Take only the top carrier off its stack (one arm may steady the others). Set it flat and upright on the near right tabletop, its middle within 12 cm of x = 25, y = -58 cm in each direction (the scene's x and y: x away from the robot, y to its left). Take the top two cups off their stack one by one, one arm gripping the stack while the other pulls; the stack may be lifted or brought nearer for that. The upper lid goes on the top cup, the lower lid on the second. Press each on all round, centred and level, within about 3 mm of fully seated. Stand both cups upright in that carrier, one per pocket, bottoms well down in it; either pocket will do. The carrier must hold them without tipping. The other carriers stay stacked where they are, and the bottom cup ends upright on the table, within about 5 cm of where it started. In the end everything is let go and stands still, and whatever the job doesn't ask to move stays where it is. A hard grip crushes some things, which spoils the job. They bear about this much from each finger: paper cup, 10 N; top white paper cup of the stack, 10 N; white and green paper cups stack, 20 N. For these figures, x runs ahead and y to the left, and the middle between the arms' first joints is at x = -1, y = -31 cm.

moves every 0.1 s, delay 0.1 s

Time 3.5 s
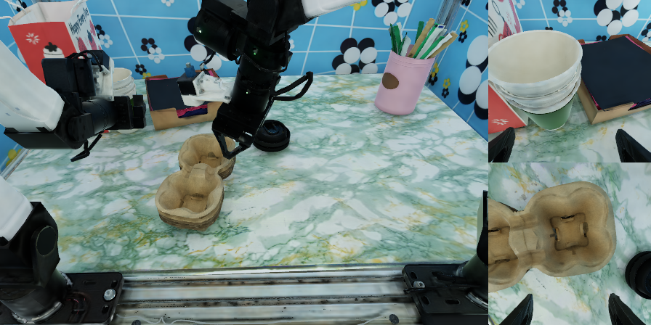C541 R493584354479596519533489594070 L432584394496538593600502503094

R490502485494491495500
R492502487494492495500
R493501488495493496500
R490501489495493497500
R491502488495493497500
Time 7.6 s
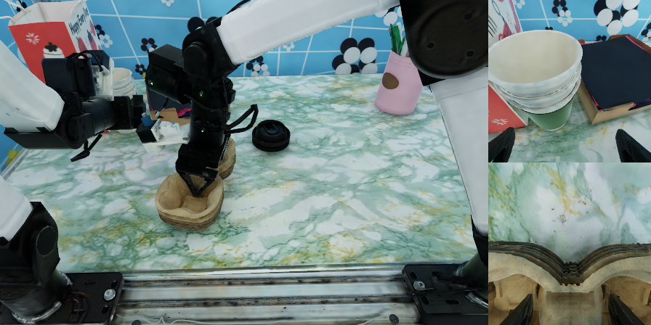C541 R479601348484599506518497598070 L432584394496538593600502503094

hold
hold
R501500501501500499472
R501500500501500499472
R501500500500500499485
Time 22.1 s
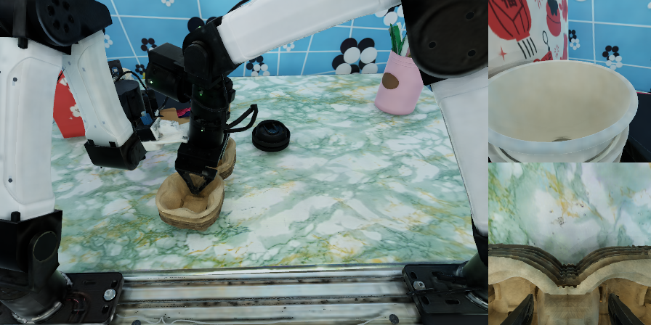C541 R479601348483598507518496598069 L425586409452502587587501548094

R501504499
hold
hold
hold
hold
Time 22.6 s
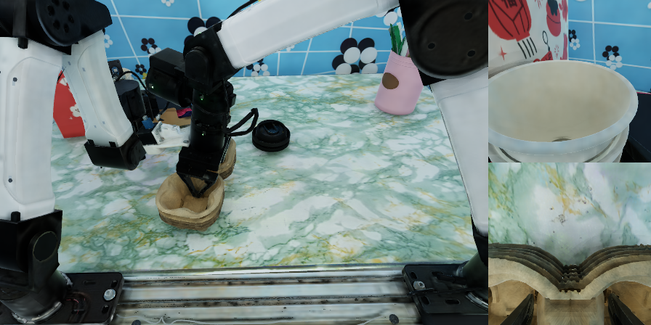C541 R479601348484598506518497598069 L425586409452502587587501548094

hold
R501500500500500499473
R501500500500500499473
R501500500499500499484
R501500500499500500494
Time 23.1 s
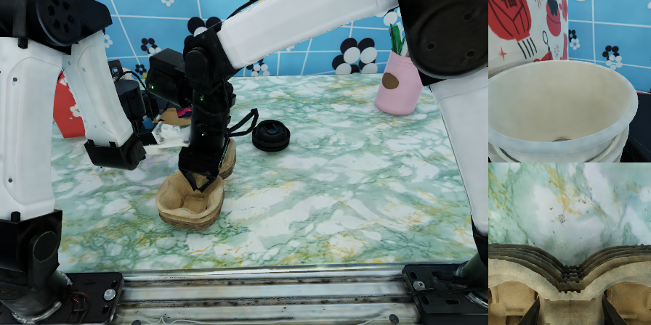C541 R479602348484598506518497598048 L425586409452502587587501548094

R500499500499500500494
R501500500500500499494
R501500500500500499504
hold
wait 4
R501491500
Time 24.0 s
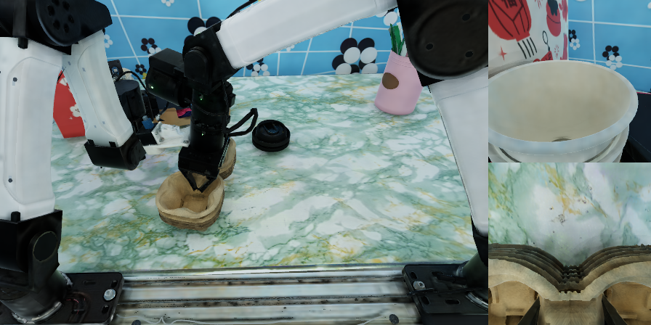C541 R479602348484599506518497598048 L425586409452502587587501548094

R500482500
R500471500
R498462501
R498457501
R499454501
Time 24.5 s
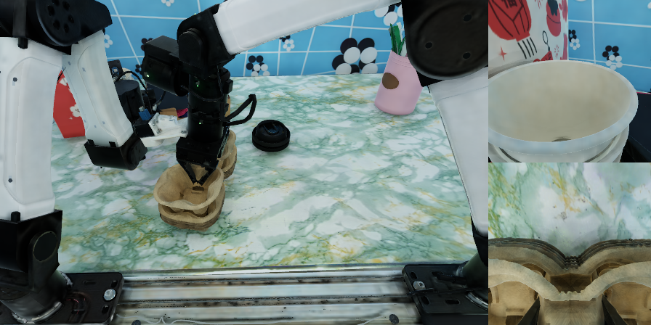C541 R479594348486599505518498598048 L425586409452502587587501548094

R500465500
R502477499
R502486499
R500487500501500503500
R498487501502500504500
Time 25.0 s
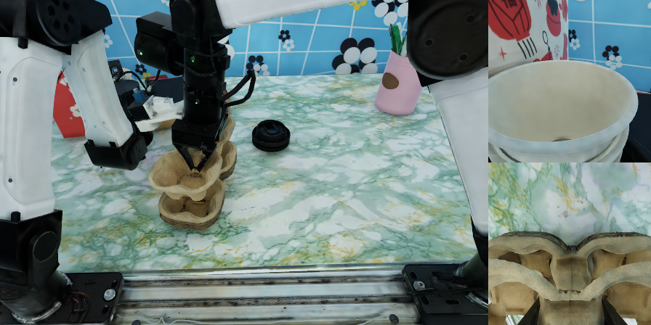C541 R480589347488599504518498598048 L425586409452502587587501548094

R497487502502500505500
R497487502502500505500
R497488502502500504500
R497490502502500503500
R498495502
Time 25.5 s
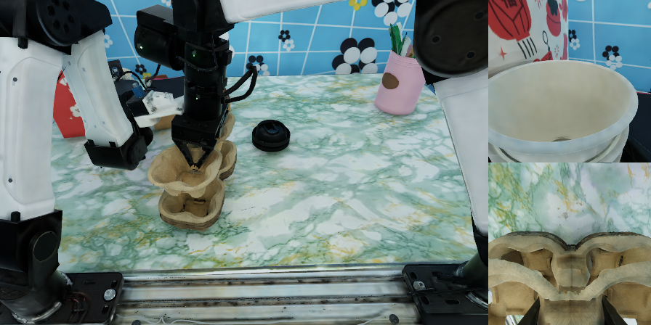C541 R479586348485599505518497598048 L425586409452502587587501548094

hold
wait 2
R514501504500504501500
R528501507500509500500
R542502509500513500500
R545499513500515501500
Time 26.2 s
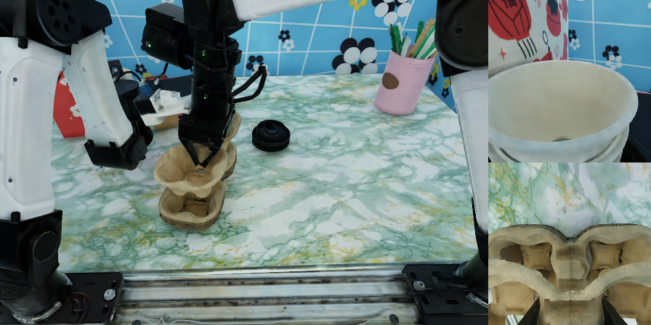C541 R486586348486599506523498597048 L425586409452502587587501548094

R544500514501516501500
R531502510501512501500
R530504509500511500500
R534505510500512500500
R542506510499514499500
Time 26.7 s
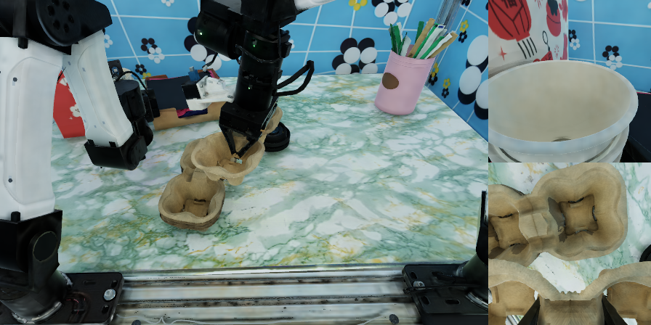C541 R501585352485598509539497592048 L425586409452502587587501548094

R535504509500512499500
R534503509500512500500
R536505509500512500500
R543507508499514499500
R535505507499512499500
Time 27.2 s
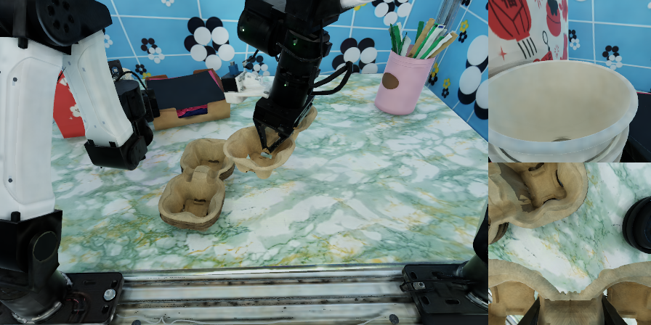C541 R517585357487598512554497584048 L425586409452502587587501548094

R534504507499511499500
R537506507499512499500
R544507507499513499500
R536506505499511499500
R534505505499510499500
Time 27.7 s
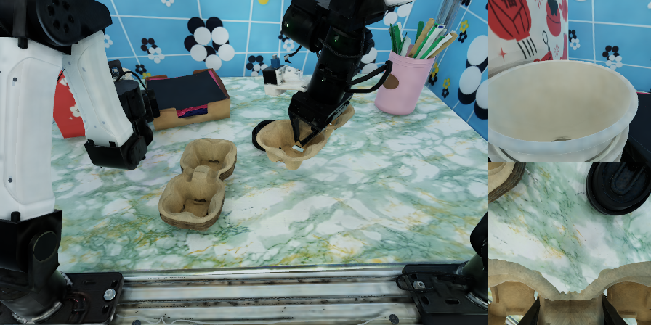C541 R532585361489598515568497574048 L425586409452502587587501548094

R536506506499511499500
R543508506498512499500
R536507504498510499500
R533508504498508499500
R535510504498508499500
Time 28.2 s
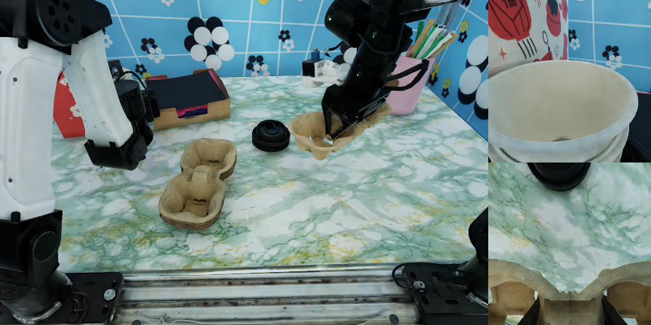C541 R546585365492598517578496562048 L425586409452502587587501548094

R542512504497510499500
R533510503498507500500
R529515502498504500500
R526521502498502501500
R528525502498502501500
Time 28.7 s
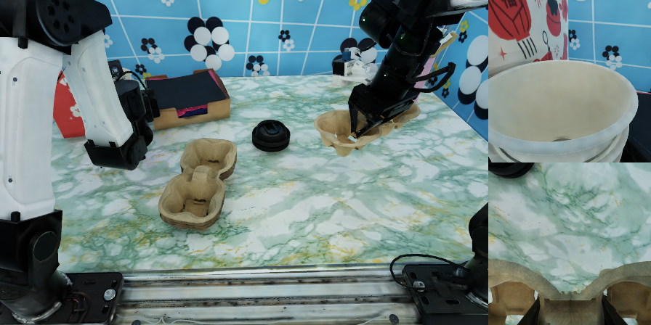C541 R561588368495598518586495551048 L425586409452502587587501548094

R526524503498502501500
R513517502
R508517501
R506520499497498501500
R507523497496498501500
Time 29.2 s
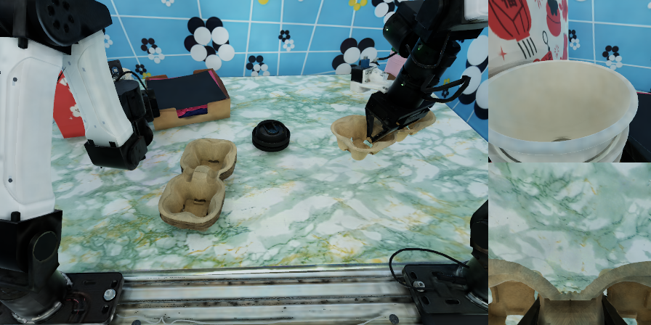C541 R569592370496598520587494548048 L425586409452502587587501548094

R507523497496499501500
R505521497496499501500
R504519497496498502500
R504518497496498502500
R504519496496498501500
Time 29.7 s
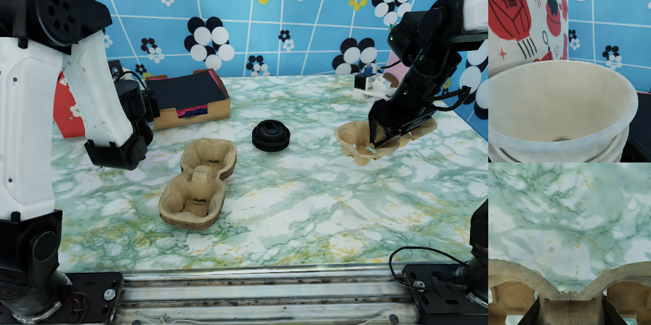C541 R572596371496598520588494548048 L425586409452502587587501548094

R503518495496499501500
R501516494495499501500
R501513494495499501500
R500512494495499501500
R499511494496499501500
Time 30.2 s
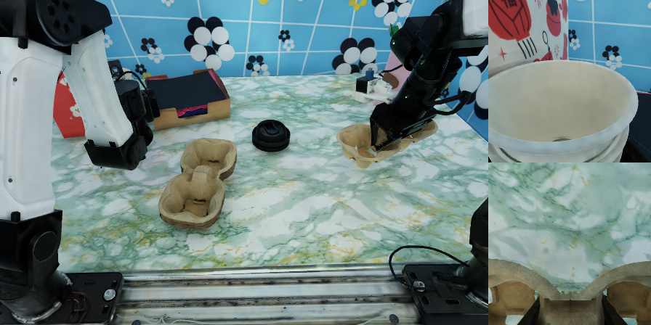C541 R572598371496598520587494548048 L425586409452502587587501548094

R499511494496499502500
R499511494496499502500
R500510493496499501500
R499507495497499501500
R499503497
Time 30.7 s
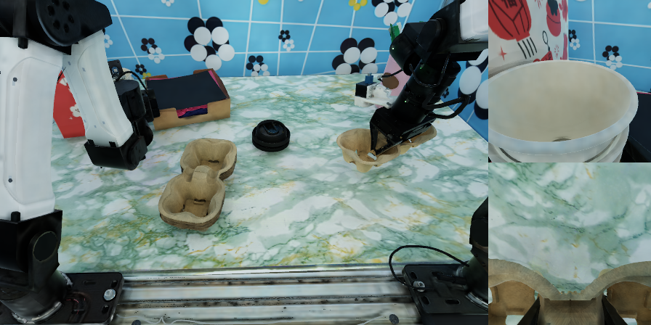C541 R572600370495598517587496549048 L425586409452502587587501548094

hold
hold
hold
hold
R500508500
R500517500
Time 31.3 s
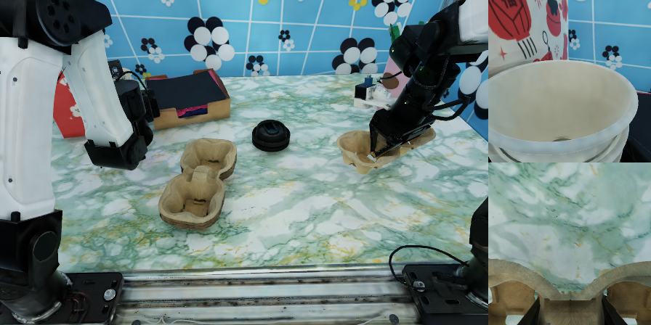C541 R572601370494598516587497549048 L425586409452502587587501548094

R500522500
R500521502
R500514505
R500509507
R500504506
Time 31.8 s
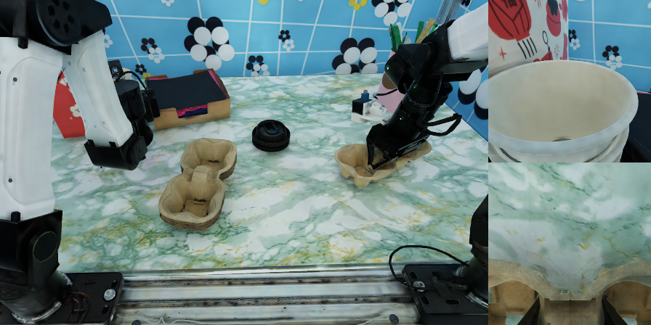C541 R572609368494599515587498549048 L425586409452502587587501548094

R500502505
R500502502500500500522
R500502501500500500522
R500501500500500500514
hold
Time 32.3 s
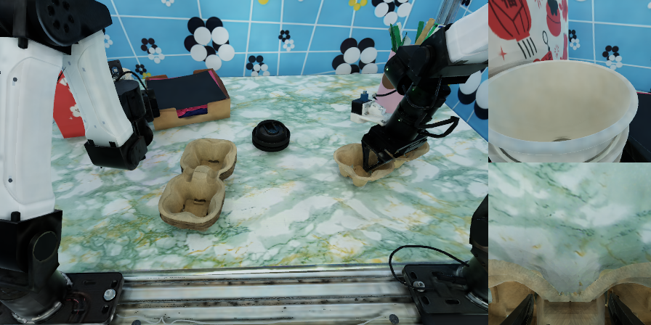C541 R572609370494599516587497549069 L425586409452502587587501548094

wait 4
R500490499
R501480498
R502464496502500501500
R503449498504500501500
R502444500505500501500
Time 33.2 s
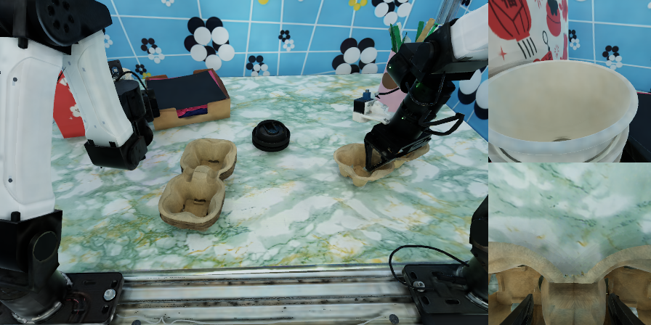C541 R573604368494598516587497549069 L425586409452502587587501548094

R502449498503500501500
R501468495
R501483493
R500491495
R499491499
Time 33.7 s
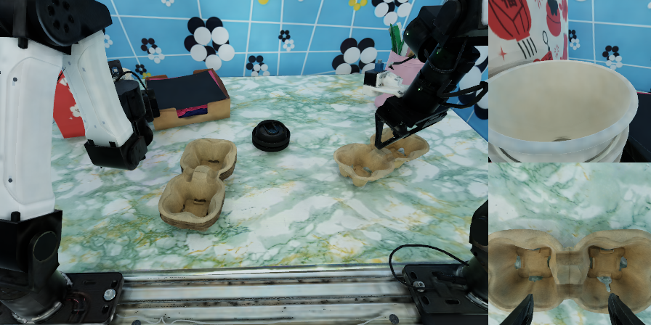C541 R574593367493598518587497549069 L425586409452502587587501548094

R499491502
R499490503
R499491504
R499492503
R500495502
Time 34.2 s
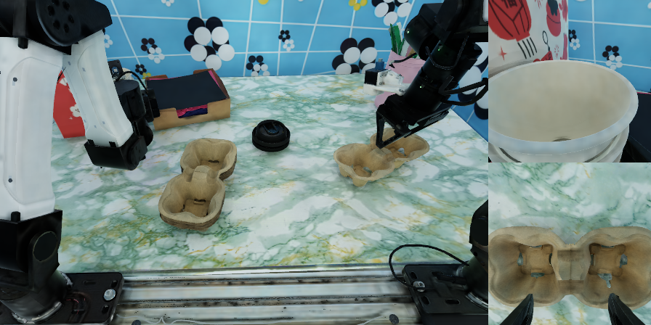C541 R574591368493598518587497549069 L425586409452502587587501548094

hold
hold
hold
hold
L500499500501500500484
L500499500501500500484
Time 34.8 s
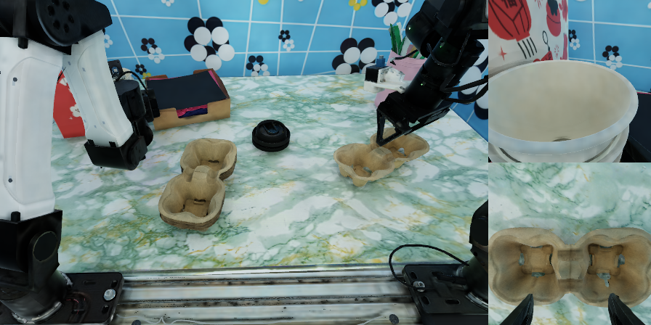C541 R574591368493598519587497549069 L425586409452502587587501548087

L500499500501500500491
hold
hold
hold
L500499500500500500507
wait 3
L502485499
L504472497
L509459495500501500500
L513456495498502501500
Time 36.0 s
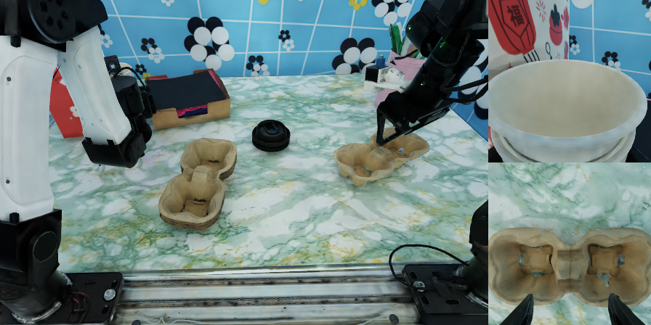C541 R574591368493598519587497549069 L425572408452492587587493548082

L515476495491502502500
L527502495483507504500
L535521496477511507500
L543528495476514508500
L548528495477517508500
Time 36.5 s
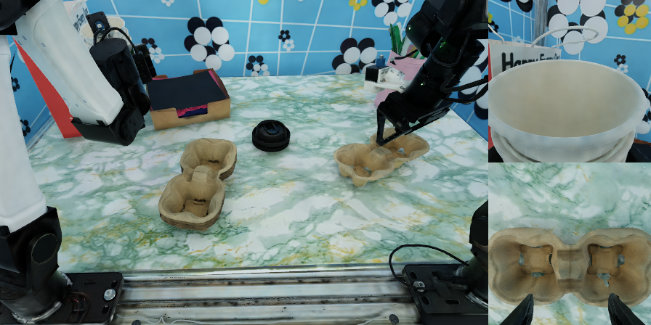C541 R574591368493598519587497549069 L434558405458486590591488540082

L550527495478519509500
L548529496479519509500
L549531495480521510500
L551533494480523511500
L541535495480520511500
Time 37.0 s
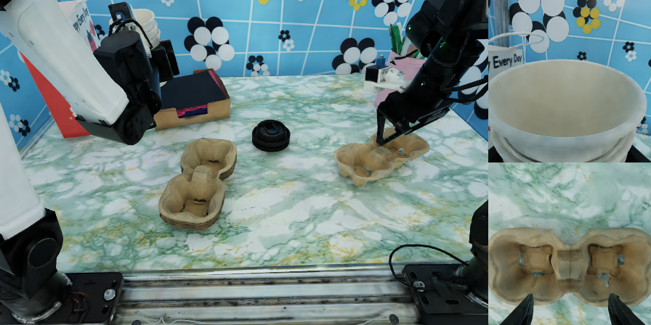C541 R574591368493598519587497549069 L451555403480486597598490519082

L540534494481522511500
L541535493482524511500
L546537491482527511500
L551537490483530511500
R492493503502496502525 L552537489483531512500
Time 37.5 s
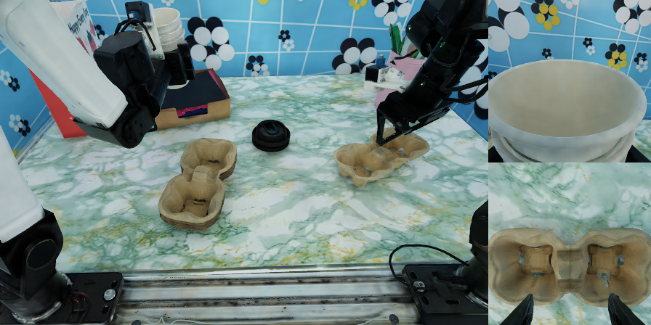C541 R574591368493598519587497549069 L463554401506486599600494493082

R485486507504493505525 L552537488484532512500
R475476511506489508514 L550538487484530512500
R469471512507487509500 L548539487484529511500
R470475507505487509500 L541539490484524511500
R469475505504486509500 L540541491484523511500
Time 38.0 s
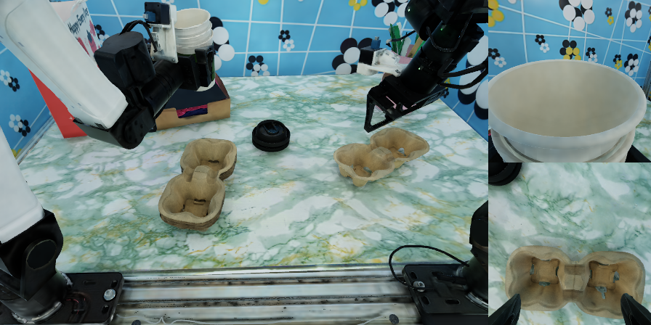C541 R566582374483595527582499557093 L477554398537485592592498462082

R468475504504486509500 L541542492484524511500
R470477504504486509500 L538544493484522511500
R468477505504486509500 L539544492485522511500
R468478505503485509500 L539544491485523511500
R469481505502486509500 L537541492486521510500
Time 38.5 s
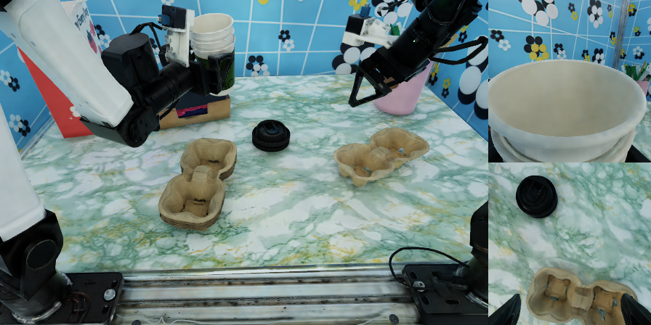C541 R555570379468589532572501570093 L488556396558487580581501441082

R467479506503485509500 L537539491486522510500
R466479506504485510500 L539538489487523510500
R468482505503486509500 L535537490487521510500
R464484506504485510500 L537539489486523510500
R461486508505484510500 L538540488486524510500
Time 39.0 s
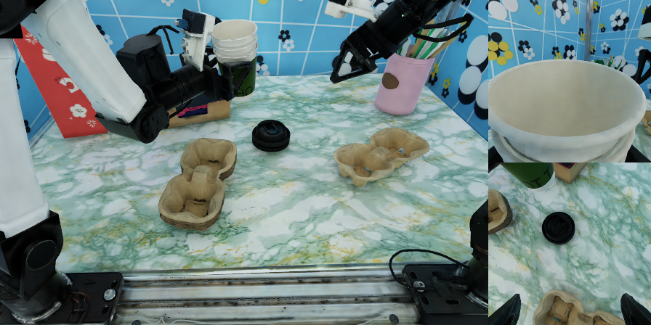C541 R544561383453582532559502580093 L498558393576487564565505424082

R465490507504486509500 L534539490486521510500
R464492508505487509500 L530539489485519510500
R466494508506488509500 L525538490485516510500
R466495509506488509500 L523537492485514510500
R470496509505489508500 L520538493485512510500
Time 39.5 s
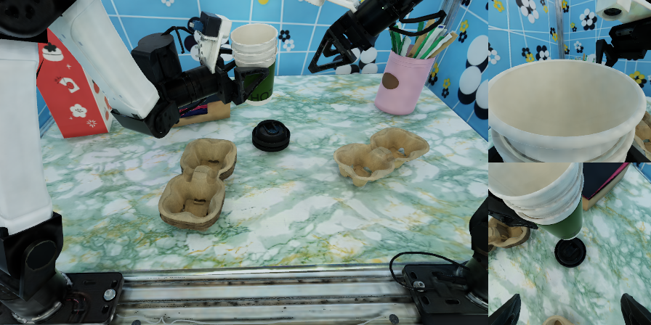C541 R531558386440575528545502589093 L507559391588487546547508412082

R474497508505491507500 L516538495484508510500
R477498506504493506500 L511536497484506510500
R480499504503494505500 L509535499484504510500
R482501504503494504500 L508534500484503510500
R484502504502495504500 L507534501484502510500
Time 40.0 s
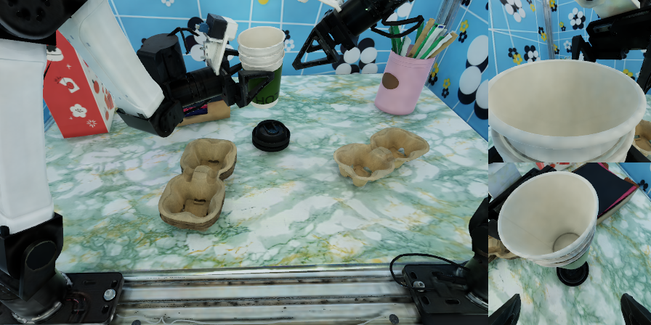C541 R525557388435571527539501592093 L509560390590488542543509410082

R484501503502495504500 L507535501484502510500
R484501503502495504500 L506535501484501510500
R486501502502495503500 L505535501484501509500
R489501501501496502500 L503534501484500509500
R491500501501497502500 L501530501485500508500
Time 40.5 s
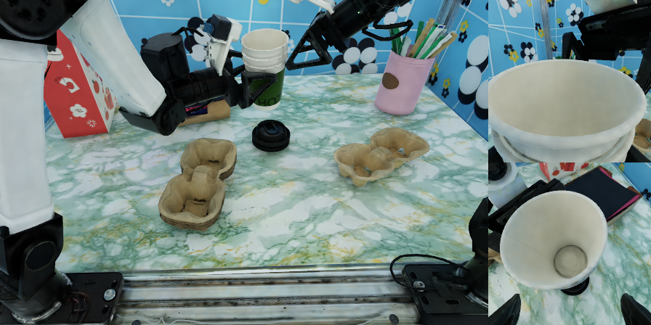C541 R522557389432568526536500593093 L511562390591491541541507409082

R492500500 L500526501487500507500
R493501499 L500521501490500505500
R493502499 L500516501492500504500
R494502499 L499512501494500503500
R497503500 L500509500495500502500
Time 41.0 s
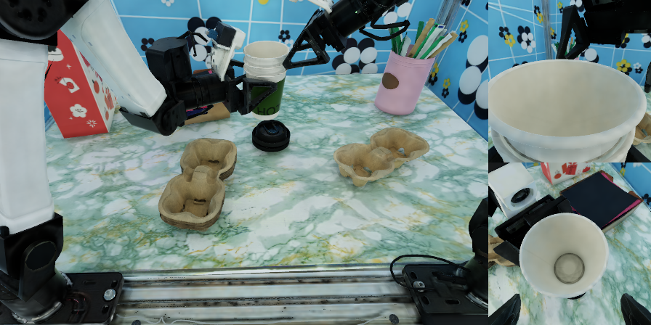C541 R520557389431567526534500594093 L511567390591499541541501409082

R499502500 L499505500
hold
hold
hold
hold
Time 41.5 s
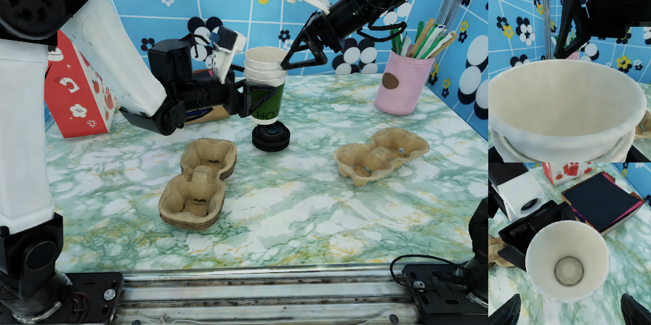C541 R520557389430567525534500594093 L511569390591502541541499409082

R492501501
R483502504
R484502504
R485500507
R489498510500504499500
R488497511501504499500
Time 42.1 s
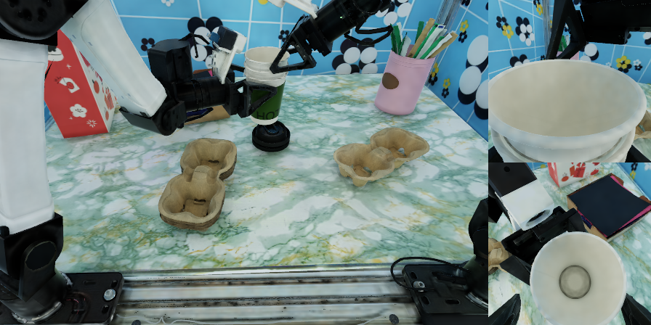C541 R513558389429567523531501595093 L511569390591502541541499409082

R491498509501504499500
R494500508500504498500
R495500508500503498500
R493500508500503499500
R493500507500503499500
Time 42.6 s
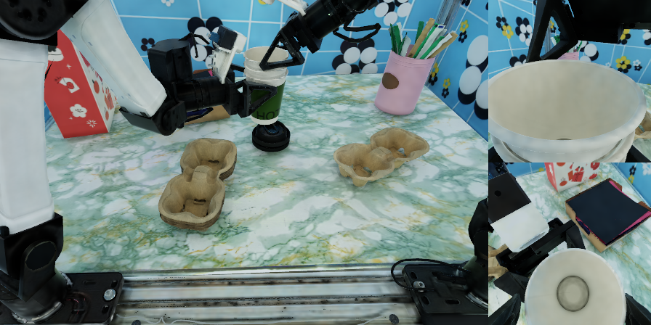C541 R509558391429566523531501595093 L511569390591501541541499409082

R494500507500503498500
R495499507501503498500
R498499507501503499500
R500500505500504499500
R502500505500504499500
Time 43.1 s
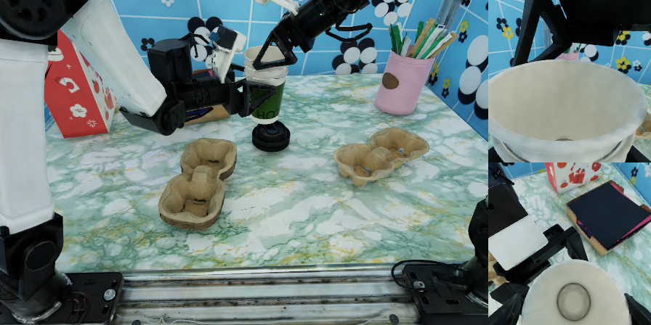C541 R507558391429566523531501595093 L511568390591501541541499409082

R502501505500503498500
R502501504500503498500
R502501504500503498500
R502500504500503498500
R501500503
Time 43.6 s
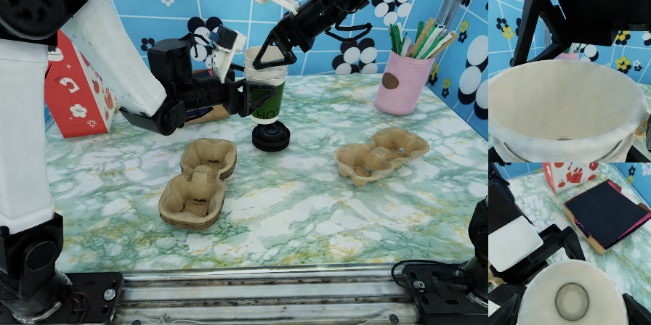C541 R507558392430567525533500594093 L511568390591501541541499409082

hold
hold
hold
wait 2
R500500499500499500493
R500500499500499500493
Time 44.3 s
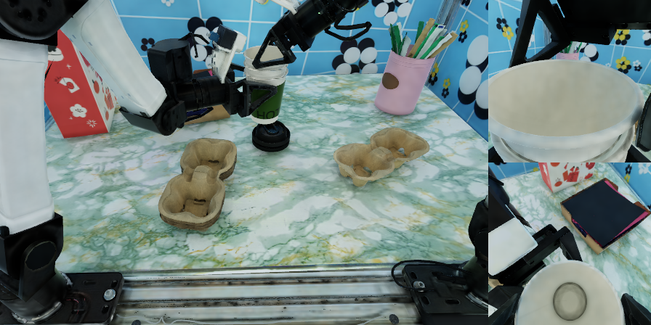C541 R507558393431568525534500594091 L511568390591501541541499409082

R500500500500500500495
hold
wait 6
R502486501
R504474502
R505458502
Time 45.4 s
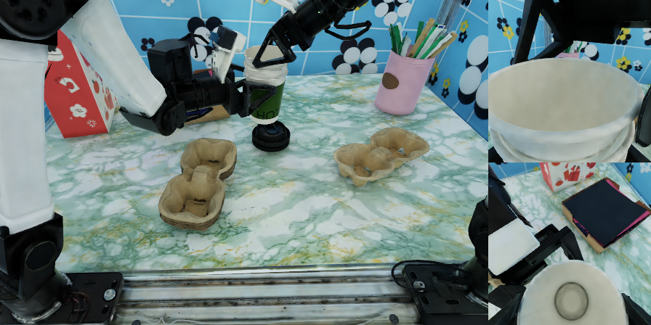C541 R507555393431568525534500594088 L511569390591501541541499409082

R506451500
R508445498
R508443497
R521457493497503499500
R534475488496507498500
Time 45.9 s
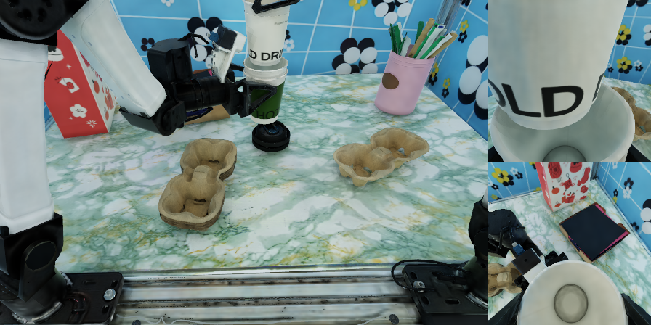C541 R507528396429563530535495593088 L511568390591501541541499409082

R540495483492508497500
R543500481494510498500
R544500479497511499500
R547503479498513500500
R533497486500510501500
